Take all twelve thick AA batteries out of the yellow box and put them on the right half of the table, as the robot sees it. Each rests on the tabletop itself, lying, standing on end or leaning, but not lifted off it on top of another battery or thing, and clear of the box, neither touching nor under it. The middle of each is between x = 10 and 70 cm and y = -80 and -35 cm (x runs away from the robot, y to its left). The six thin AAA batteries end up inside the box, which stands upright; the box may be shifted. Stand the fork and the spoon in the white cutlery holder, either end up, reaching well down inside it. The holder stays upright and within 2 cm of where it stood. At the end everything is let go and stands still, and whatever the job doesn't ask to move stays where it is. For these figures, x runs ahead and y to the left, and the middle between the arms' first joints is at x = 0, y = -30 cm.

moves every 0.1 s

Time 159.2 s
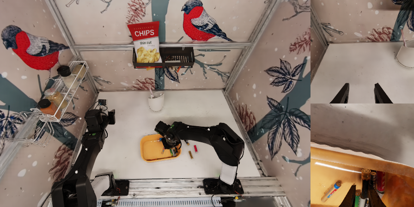C551 R523710334502599516592491538018 L430669363502543590600498499037

R498502496498500500493
R496502495
R496502495
R496502495
R496502495
R496502495
R496502495
R496502495
R496502495
R496502495
R496502495
R496502495
R496502495
R496502495
R496502495
R498498497498500501510
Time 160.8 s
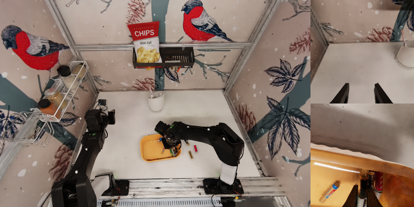C551 R524710334503599517592491538013 L430669363502543590600498499037

R500494500498500501510
R500491499501500494506
R501488499506499486500
R500488498508499482500
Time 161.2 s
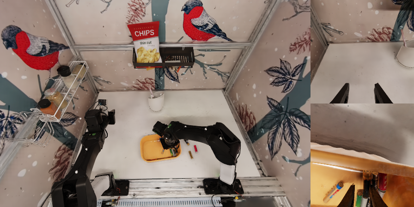C551 R522710334506599515592489538021 L430669363502543590600498499037

R502489498511499480500
R508489501509501484500
R513487505508502489500
R513485507506502493500
